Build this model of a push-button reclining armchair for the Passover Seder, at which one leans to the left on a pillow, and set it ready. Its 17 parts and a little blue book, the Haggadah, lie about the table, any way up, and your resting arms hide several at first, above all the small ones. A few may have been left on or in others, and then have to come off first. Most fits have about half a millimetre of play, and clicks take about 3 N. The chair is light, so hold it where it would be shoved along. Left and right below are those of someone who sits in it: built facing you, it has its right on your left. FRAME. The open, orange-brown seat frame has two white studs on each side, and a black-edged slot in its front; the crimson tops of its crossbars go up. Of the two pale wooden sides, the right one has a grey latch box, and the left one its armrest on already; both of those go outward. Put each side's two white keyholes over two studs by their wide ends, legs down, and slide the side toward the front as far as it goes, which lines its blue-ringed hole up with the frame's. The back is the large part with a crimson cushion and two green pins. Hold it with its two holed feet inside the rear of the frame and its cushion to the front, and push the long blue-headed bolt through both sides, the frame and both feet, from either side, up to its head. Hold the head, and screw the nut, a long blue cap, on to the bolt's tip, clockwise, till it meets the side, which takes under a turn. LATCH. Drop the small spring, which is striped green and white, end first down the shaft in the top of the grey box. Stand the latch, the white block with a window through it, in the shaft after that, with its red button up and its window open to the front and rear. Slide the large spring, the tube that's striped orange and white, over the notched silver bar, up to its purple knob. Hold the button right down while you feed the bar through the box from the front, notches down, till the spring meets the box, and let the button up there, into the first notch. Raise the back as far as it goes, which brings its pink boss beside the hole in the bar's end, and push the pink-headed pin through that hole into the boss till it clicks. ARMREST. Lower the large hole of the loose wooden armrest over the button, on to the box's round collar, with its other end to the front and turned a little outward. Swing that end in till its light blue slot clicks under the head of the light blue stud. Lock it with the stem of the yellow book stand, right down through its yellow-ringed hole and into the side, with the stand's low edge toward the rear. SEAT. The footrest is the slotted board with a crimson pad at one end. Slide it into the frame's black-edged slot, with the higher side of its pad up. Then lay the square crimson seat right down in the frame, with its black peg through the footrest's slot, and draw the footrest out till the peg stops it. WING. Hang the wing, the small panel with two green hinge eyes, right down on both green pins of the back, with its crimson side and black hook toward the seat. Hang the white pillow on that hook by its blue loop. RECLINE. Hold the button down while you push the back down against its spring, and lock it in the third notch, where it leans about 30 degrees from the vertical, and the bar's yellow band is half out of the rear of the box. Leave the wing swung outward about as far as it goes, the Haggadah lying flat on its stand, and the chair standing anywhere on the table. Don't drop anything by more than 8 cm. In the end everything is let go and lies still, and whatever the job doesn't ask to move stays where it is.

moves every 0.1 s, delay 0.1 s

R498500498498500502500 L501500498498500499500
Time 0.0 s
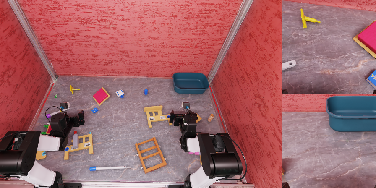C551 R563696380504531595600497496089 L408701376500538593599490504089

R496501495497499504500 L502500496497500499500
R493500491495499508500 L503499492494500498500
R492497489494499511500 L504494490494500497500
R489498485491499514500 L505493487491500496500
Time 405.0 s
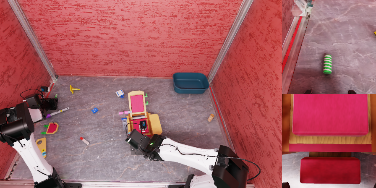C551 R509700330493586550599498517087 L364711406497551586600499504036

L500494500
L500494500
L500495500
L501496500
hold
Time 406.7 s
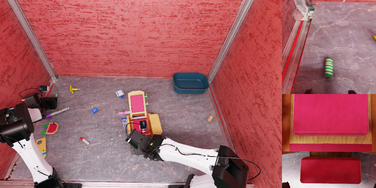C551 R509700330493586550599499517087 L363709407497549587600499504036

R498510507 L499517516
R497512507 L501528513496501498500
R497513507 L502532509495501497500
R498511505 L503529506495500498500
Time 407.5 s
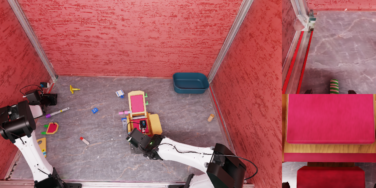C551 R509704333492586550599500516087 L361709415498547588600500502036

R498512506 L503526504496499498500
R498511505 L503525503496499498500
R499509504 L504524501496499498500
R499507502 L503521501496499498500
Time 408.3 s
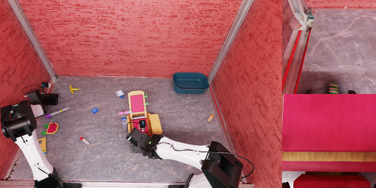C551 R508706334492586550599499516087 L362712416499548588600500502036

R500502501 L501509500
L500503500
hold
R500500500500501500476 L500501500500500499471
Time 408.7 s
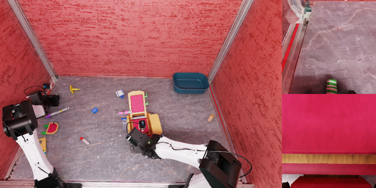C551 R508707335493586550599499517087 L362715416498550587600499502036

R500500500500501500476 L500501500500500499471
R500500500500501500486 L500501500500500500486
R500500500500501500493
R500500500500501500493
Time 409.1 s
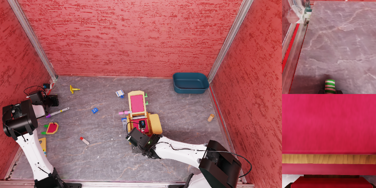C551 R508707335493586550599499517071 L362715416498549587600499503010

R500500500500501500493
hold
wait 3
R501500496 L501498499
R501500493 L501494499
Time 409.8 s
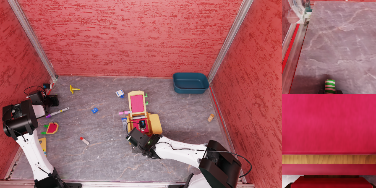C551 R508707335493586550599499516071 L362715416498549587600499503010

R503500490 L502490499
R504500487 L502487499
R505500486 L503484499
R506500484 L503480499
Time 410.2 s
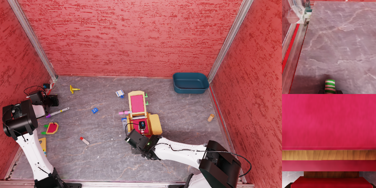C551 R508707333494586551599499515071 L362715416498549587600499503010

R506500483 L504478499
R507500483 L504475499
R507499485 L503474500
R507499485 L502471501501500500504
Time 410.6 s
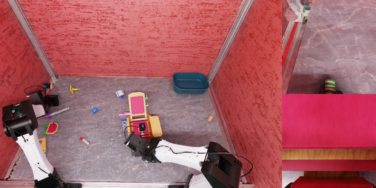C551 R508707331494586551599499514071 L363715416499551586600498503010

R507499485 L501468501
R507500486 L501467502503500501490
R507500489 L500468502504500502490
R506500493 L499469503504500502504
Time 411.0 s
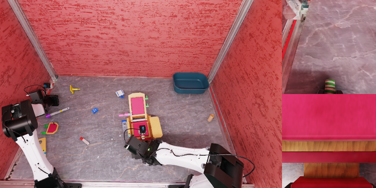C551 R508707328494586551599499514071 L363715415499553585600497502010

R505499494 L499471503504500502500
R505500494 L499471503505500502500
R505499494 L498470504505500502490
R505500495 L498473504505500502490
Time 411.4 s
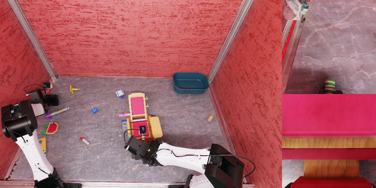C551 R509707328494586551599499515071 L364714415499554584600497502010

R504500497 L499482503503500501504
R503500499 L500494501
R503500500 L501503499
R503500500 L501505499499500499490
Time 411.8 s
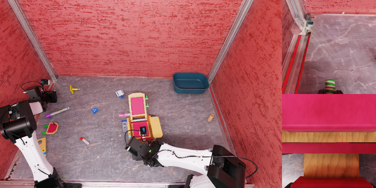C551 R509707326493586550599499515071 L363706416498549587600499502010

L501504499
L501504499499500500504
L501504499
L501504499
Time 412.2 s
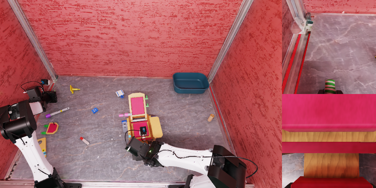C551 R509707326493586550599500515071 L363706416498549587600499503010

L500503499500500500490
L500503499
L500503499500500500504
L500503499
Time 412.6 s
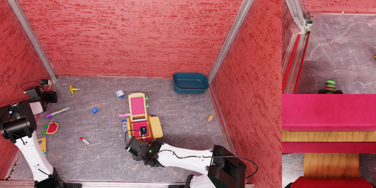C551 R509707326493586550599499516071 L363706416498550587600499502010

R500500501501499500490 L500503499
L500503499500500500490
R500500500502499500490 L500503499
R500501500503500500490 L500502499500500500504
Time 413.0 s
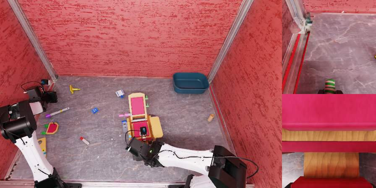C551 R510707326493586550599499516071 L363706416498550587600499502010

R500501499
R500501498501500500490
R500500496 L500501500500500500490
R500500494499500500490
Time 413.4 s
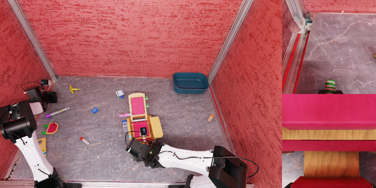C551 R510707326493586551599499516071 L363706416498549587600499502010

R501500493 L500502500499500500504
R501500493
R501500493
R501500493 L500502500499500500490
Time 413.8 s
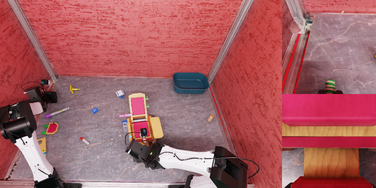C551 R510707324493586551599499516071 L363706416498549587600499502010

R500500495
R500500497 L500502500499500500504
hold
hold
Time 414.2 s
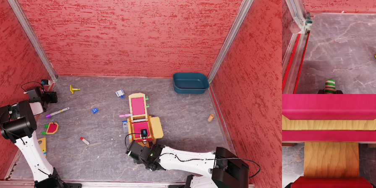C551 R510707323493586551599498516071 L363706416498549587600499502010

L500501500500500500490
hold
L499500501500500500504
R499500499500500500518
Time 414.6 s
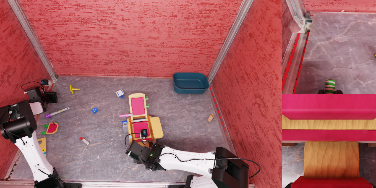C551 R510707323493586551599499516071 L363707416498550587600499503010

R499500499500500500518
R499500500500500500513 L499500501500500500490
R496499501
R495499501 L500500501500500500504
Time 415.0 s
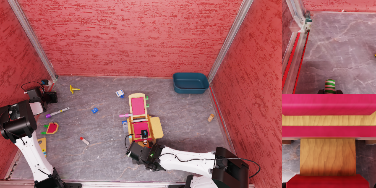C551 R511707322494586550599497516087 L363707416498550587600499503010

R495499501
R495498501
R496498502 L500500500500500500490
R496499502
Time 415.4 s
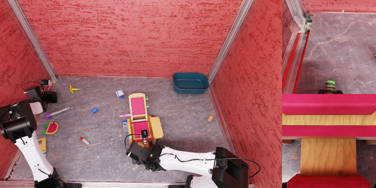C551 R511707322494586550599497516087 L363707416498550587600499503010

R497499502 L500500500500500500504
R497499501
hold
L500500500500500500490
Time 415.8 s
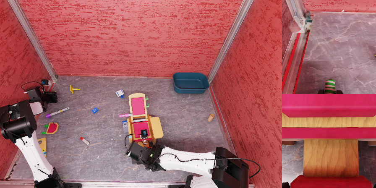C551 R511707323493586550599498516087 L363707416498550587600499503010

hold
R500493497 L505498498500500497504
R501487493 L511497496499501494500
R503476487 L520495491497501490500
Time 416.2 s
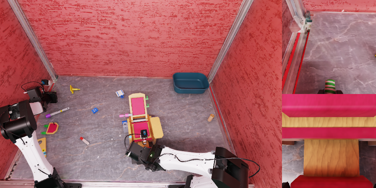C551 R511707323493586550599498516087 L363707416498550587600499503010

R506468483 L529492488496502487490
R510459488502500500500 L537487484496502483490
R514455494503500499500 L540479482496502482504
R517464498503500498500 L534477484497501484500
